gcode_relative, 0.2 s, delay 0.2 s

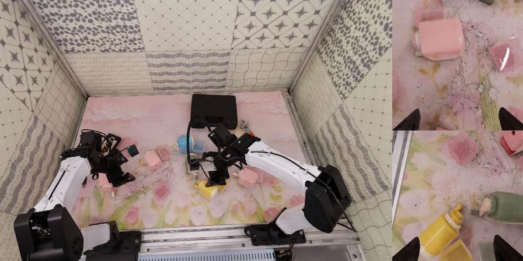R 198 -46 138, -8 51 -86, 99 16 0, 80. L 242 255 118, 20 -44 -87, -90 -44 2, 84. Camera -100 9 906, 55 -3 -84, -5 -100 0

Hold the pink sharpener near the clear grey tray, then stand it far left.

T1 G91 G1 X-3.9 Y23.6 Z-0.5 A1.4 B1.3 C5.7 S80.0
T2 G91 G1 X0.0 Y0.0 Z0.0 A0.0 B0.0 C0.0 S83.7
